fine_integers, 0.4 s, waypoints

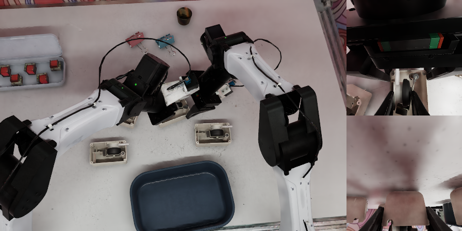R 381 -65 37, -24 53 -81, -91 -41 1, 56. L 374 -31 60, 28 -51 -82, -92 -37 -9, 22. Camera 10 -15 878, 38 -2 -93, 1 -100 2
38062,-6469,3736,-22718,14809,7429,5573,37388,-3112,5974,22697,-15746,7898,2170

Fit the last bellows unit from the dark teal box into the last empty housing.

38063,-6470,3740,-22726,14812,7427,4870,37615,-2907,5224,22717,-15729,7901,1132
